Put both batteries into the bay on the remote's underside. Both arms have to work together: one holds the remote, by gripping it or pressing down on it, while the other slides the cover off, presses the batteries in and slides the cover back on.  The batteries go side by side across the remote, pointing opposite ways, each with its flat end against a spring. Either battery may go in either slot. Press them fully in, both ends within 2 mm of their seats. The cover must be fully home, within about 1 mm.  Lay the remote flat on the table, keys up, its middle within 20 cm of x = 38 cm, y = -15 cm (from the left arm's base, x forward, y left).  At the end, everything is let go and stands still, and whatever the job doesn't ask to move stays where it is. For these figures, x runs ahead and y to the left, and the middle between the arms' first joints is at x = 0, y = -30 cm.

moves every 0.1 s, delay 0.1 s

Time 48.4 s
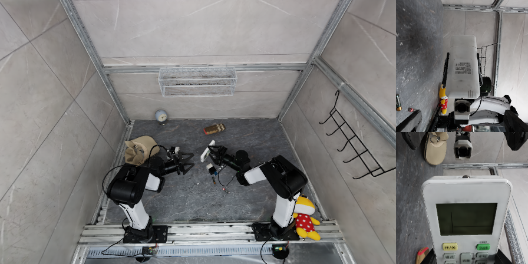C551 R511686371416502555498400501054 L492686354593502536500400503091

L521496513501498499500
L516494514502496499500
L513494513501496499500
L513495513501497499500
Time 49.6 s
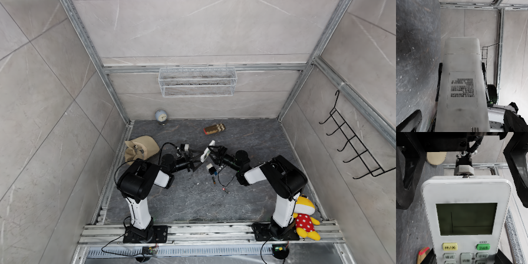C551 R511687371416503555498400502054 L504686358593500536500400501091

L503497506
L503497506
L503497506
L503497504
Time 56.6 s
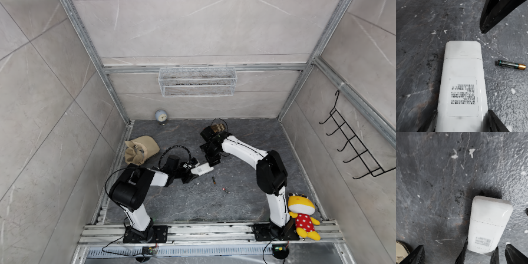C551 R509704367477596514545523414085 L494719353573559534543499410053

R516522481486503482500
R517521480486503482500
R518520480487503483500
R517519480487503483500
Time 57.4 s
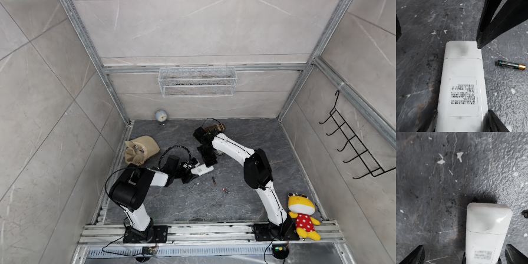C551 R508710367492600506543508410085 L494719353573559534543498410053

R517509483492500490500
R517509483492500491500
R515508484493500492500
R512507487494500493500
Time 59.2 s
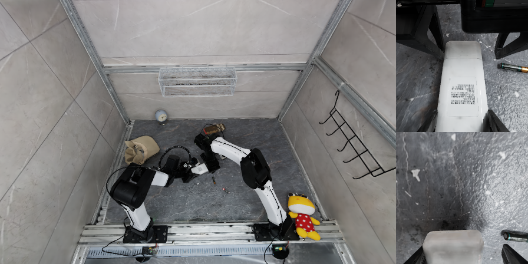C551 R515719360503600497543496410079 L494719354574558535543501410053

R494501505503501505500 L498515496
R493499507504501505500 L499512497
R494501505503501504500 L499512497
R494500505503501504500 L498513496
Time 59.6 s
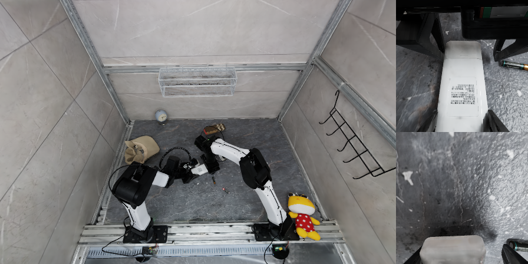C551 R514722360502600497542496409079 L494720354574557536543501410053

R494498505503500504500 L498513495
R495498504502500503500 L498512495
R496497503502500503500 L498512495
R496496503502500503500 L498512495
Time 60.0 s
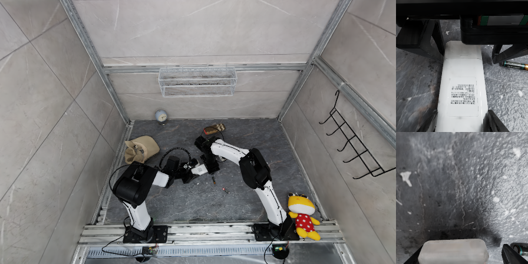C551 R514723360502600498542497409079 L494721354574557536543501410053

R496496503502500503500 L498510496
R496495503502500503500 L499506498
R496495504502500503500 L499503499
R496495503 L499503499
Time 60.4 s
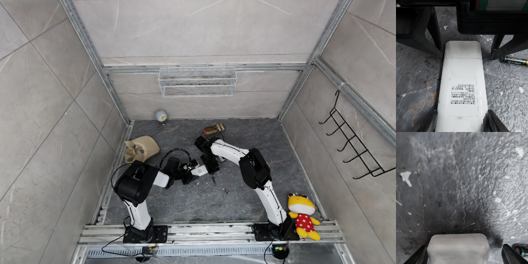C551 R514724361501600498542498409079 L494723353574558535543500410053

R497494502 L499503499
R498494501 L499503498
R499494501 L499503498
R499494501 L499503498
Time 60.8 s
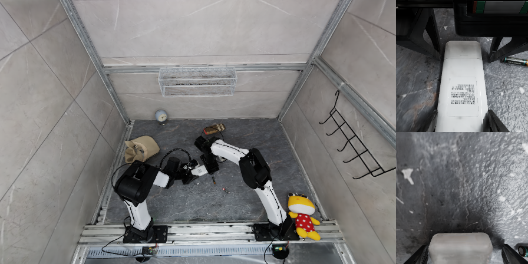C551 R513724361500600499542499409079 L494723353574558535543501410053

R499495501 L499503498
R499497501 L499502498
L499502498
L499502498
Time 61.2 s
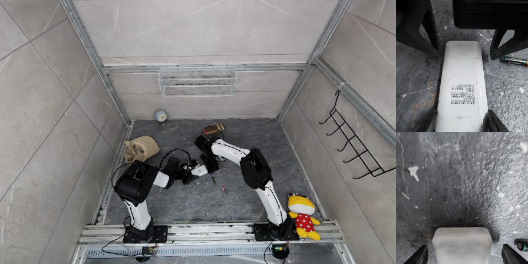C551 R513722361499600500542500409079 L494723353574558535543501410053

L499502498
R500500500500500500466 L499502498
R500500500500500500466 L499502499
R500500500500500500481 L499502499
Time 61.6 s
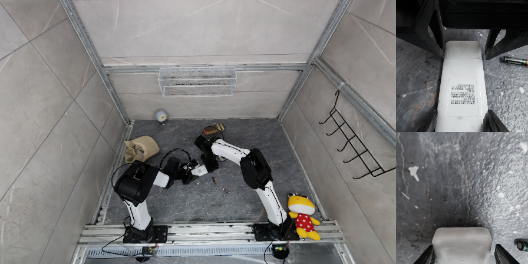C551 R513722361499600500542500409058 L494723353574557535543501410053

R501500499499500500492 L499502499
R501501499499500500492 L499502499
R500500499499500500492 L499502500
L499502500
L499502499
R506501502499501498490 L499502499
R512502504500502496490 L499502500
R517502506500503495490 L499502499
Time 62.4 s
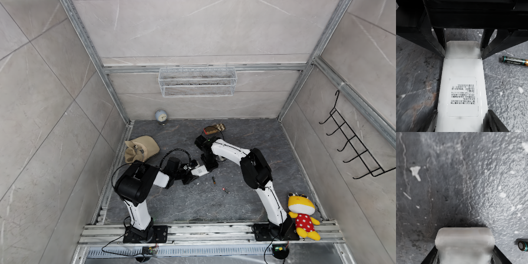C551 R513722361499600500542501409053 L494723353574557535543500410053

R523503508500503493490 L499502500
R528503510500504492490 L499502500
R533504512501505490490
R538503514501505490490 L499502499
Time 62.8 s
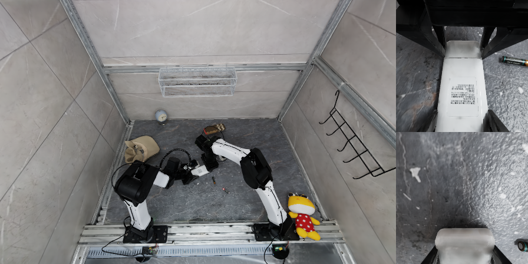C551 R513722362498600499542500409053 L494723353574557535543500410053

R543503516501505490490
R548501518501503492490 L499502499
R546499518501501495490 L499502499
R529499511502498497490 L499502499
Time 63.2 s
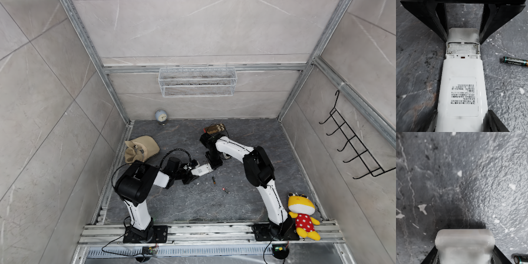C551 R522722366501600498537498407053 L494723353574558536543501410053

R515497507502495499490 L499502499
R508497506503494501490 L499502499
R508497507502495501490 L499502499
R507498506502496502490 L499502499
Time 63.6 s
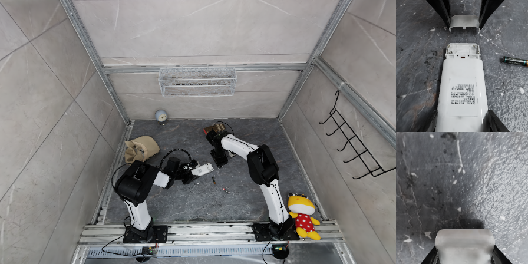C551 R528722368501600498539498408053 L494723353574558536543501410053

R506501507502497501490 L499502498
R504504505502498501490 L499502498
R502506504502498500490 L500502498
R501506503 L500501498
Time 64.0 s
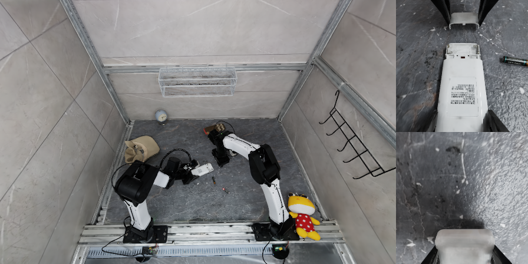C551 R530722369500600498540498408053 L494723353574558536543501410053

R501505504 L500501498
R501505503 L499501499
R502505502 L499501499
R502505502 L499501499
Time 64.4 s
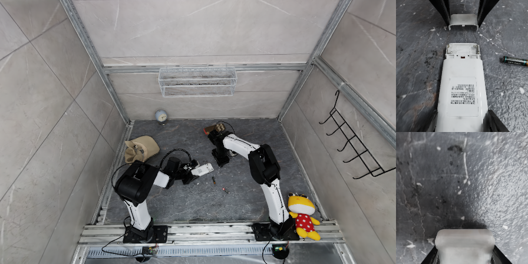C551 R529723369500600499540499408053 L494723353574558536543501410053

R502504502 L500501498
R501503503
R501503503
R501502502
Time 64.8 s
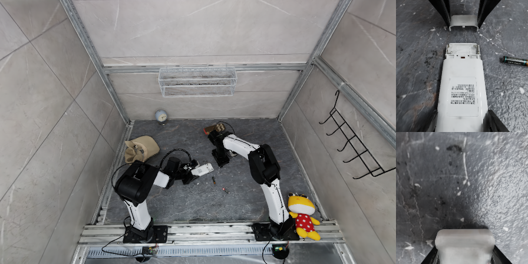C551 R529723369500600499541499409053 L494723353574558536543501410053

R502502502
R502502501
R502501501
R502501501
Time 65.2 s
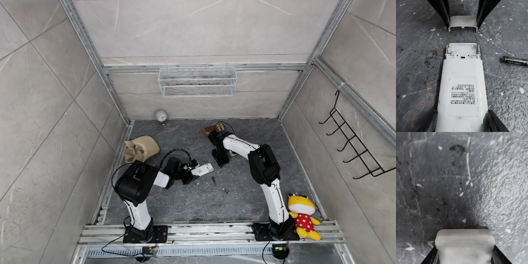C551 R529724369499600499541500409053 L494723353574558535543501410053

hold
hold
hold
hold
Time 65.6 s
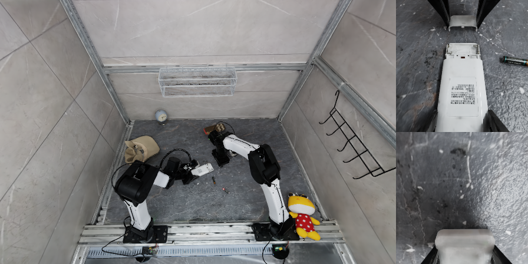C551 R530724370500600500541500409053 L494723353574558535543501410053

hold
R500500500500500500526
R500500500500500500526
R500500500500500500518
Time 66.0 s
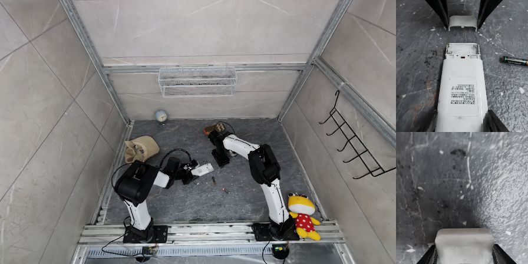C551 R530724370500600500541500409068 L494723353574558535543501410053

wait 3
R500486500
R500472500
R498466496501495500460
R496462495503491501460
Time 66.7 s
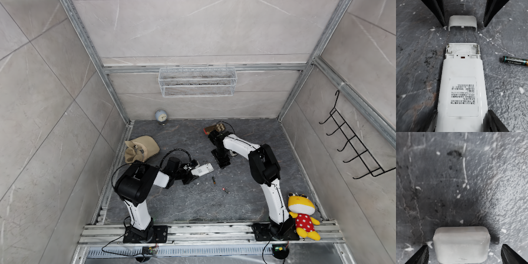C551 R530722369501600499542499409069 L494723353574558535543501410053

R495470487504483500476
R493479483505478499500
R491489477504473498500
R489495477505471498500
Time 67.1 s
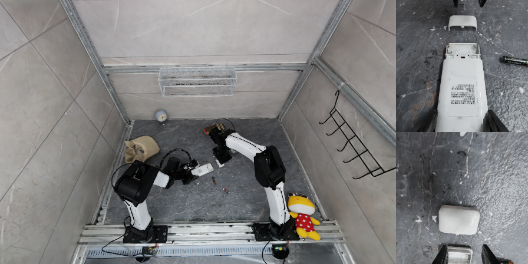C551 R530714366501600503554502416037 L494723353574558535543501410053

R489496481506471499500
R489495484507471499500
R488494486508471500500
R486494486509471500500
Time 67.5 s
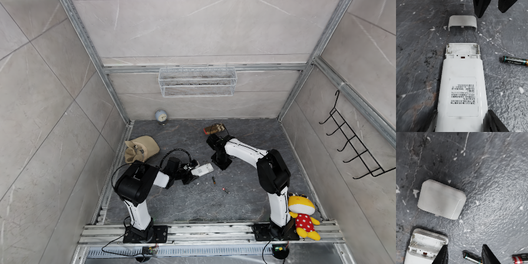C551 R529714358502600505575501434037 L494723353574558535543501410053

R486496485509471499500
R486496486509471499500
R486497486509471499500
R487498486508471499500
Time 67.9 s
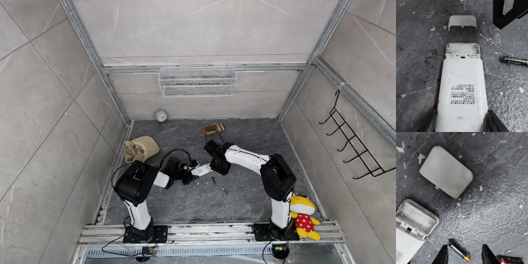C551 R527714351502599511591503458037 L494723353574558535543501410053

R486499486508471499500
R485499487509471499500
R485500487509472499500
R486500489508474500500
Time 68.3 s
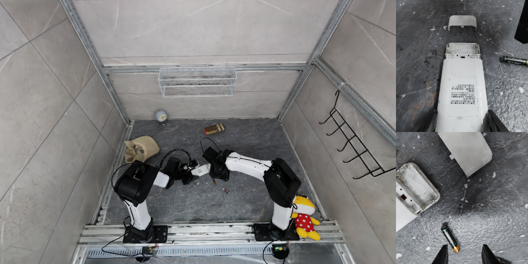C551 R525715344501599516599501485037 L494723353574558535543501410053

R487499493507479500500
R488498496507483501500
R488498497506485501500
R489498496506486501500
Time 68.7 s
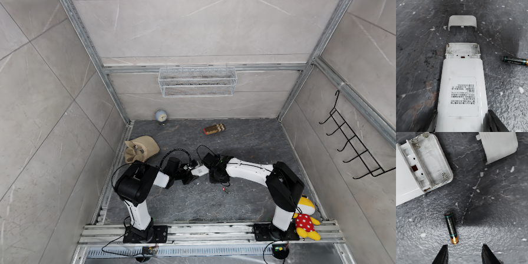C551 R524717340499598520600499506037 L494723353574558535543501410053

R488498496506487501500
R489499495505488501500
R489498497505490502500
R490497499504493502500
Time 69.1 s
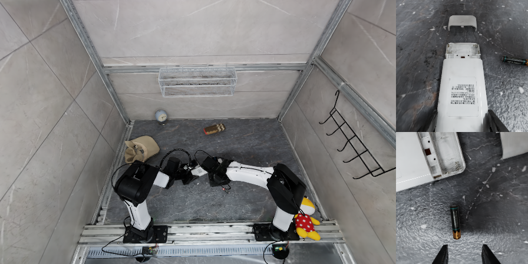C551 R523718337498597523598498518037 L494723353574558535543501410053

R491496502504495503500
R491495502503497503500
R492496502503498503500
R492496502502499502500
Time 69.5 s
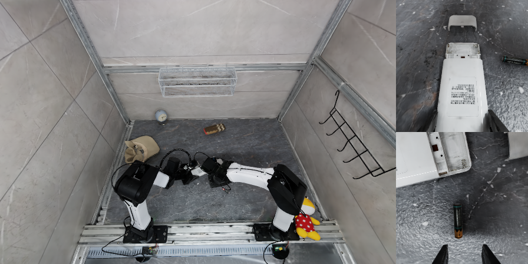C551 R522718337497597524598497522037 L494723353574558535543501410053

R493496502502499502500
R495497501
R496498502
R497498502
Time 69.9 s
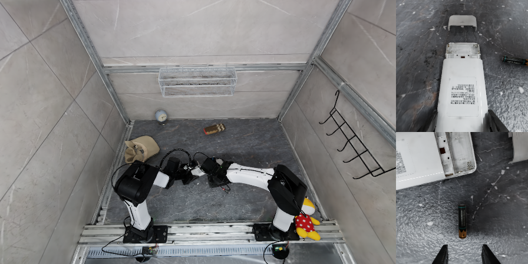C551 R521717337496597525597498523037 L494723353574558535543501410053

R498498501
R499498501
R499499501
R499498501
R499499501
R499499501
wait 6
R500506500
R500510501
R500514501
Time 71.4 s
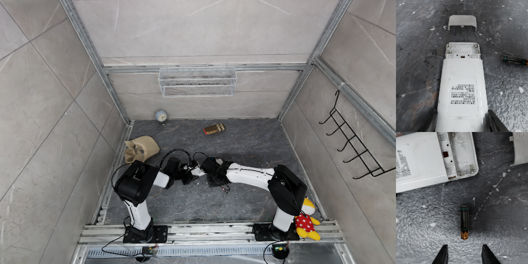C551 R520717338495596526597499523037 L494723353574558535543501410053

R502515500
R504518498
R507522497497501497500
R508525496497501496500
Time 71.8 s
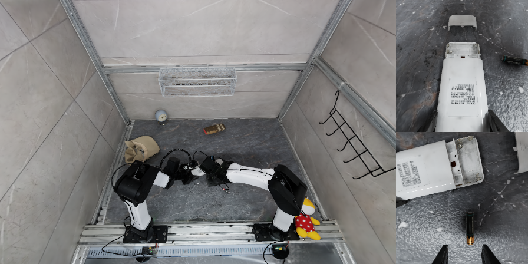C551 R518716339491595528597502523037 L494723353574558535543501410053

R509528495497501496500
R508528494496501496500
R509525495496501496500
R508521495497501496500
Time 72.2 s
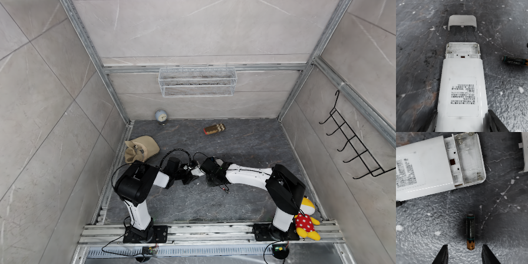C551 R518719339492595528597502523037 L494723353574558535543501410053

R508519494497500496500
R508519494496500496500
R509519494496501496500
R509518494496501496500
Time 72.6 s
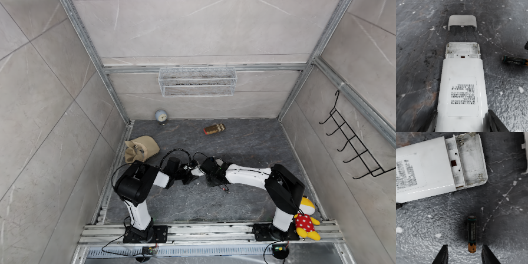C551 R518719339491595529597502523037 L494723353574558535543501410053

R508516493497500496500
R505510496498500498500
R502503499
hold
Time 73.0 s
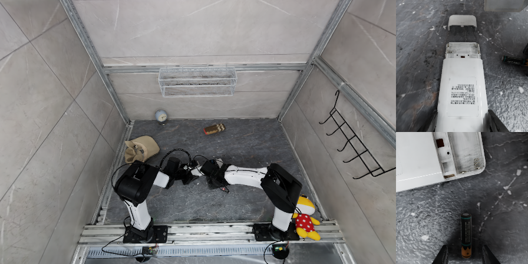C551 R520724338495596526597499523037 L494723353574558535543501410053

hold
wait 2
R501501499
R502502499
R502501500
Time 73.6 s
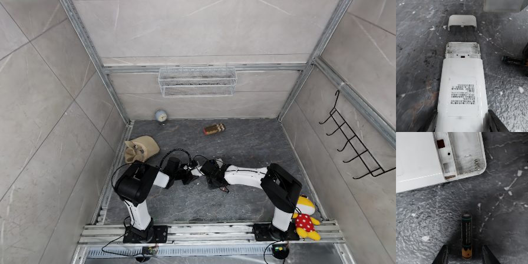C551 R520724338495596526597499523037 L494723353574558535543501410053

hold
R500499501500500500464
R499499501500500500464
R499499500500500500484
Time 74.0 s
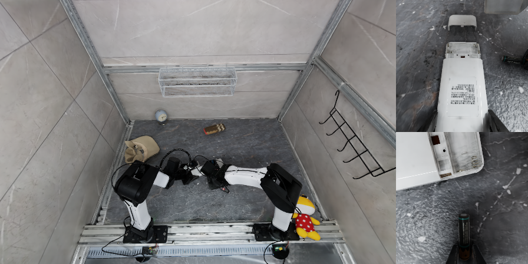C551 R521724338495596526597499523013 L494723353574558535543501410053

R499499500500500500492
R499499500500500500492
R499499500500500500492
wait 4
R499486501
R499473501
R497466512496497498492
